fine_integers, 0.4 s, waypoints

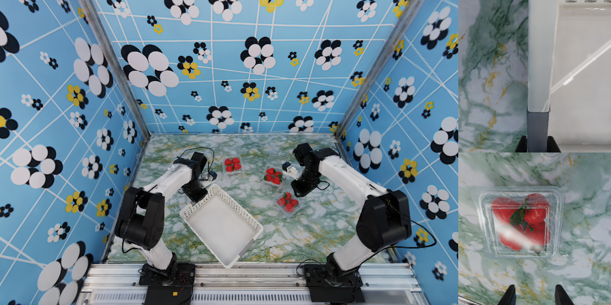R 284 -220 127, 0 0 -100, 57 -82 0, 32. L 280 219 81, 2 0 -100, -70 -71 -1, 17. Camera -117 71 885, 63 1 -77, 0 -100 -1
28367,-22044,12708,29949,9444,26,3175,28018,21901,8111,-29041,11882,-258,1743

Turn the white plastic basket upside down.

28285,-22068,12746,29914,9443,-6,3206,27618,21899,7711,-29091,11861,22,14
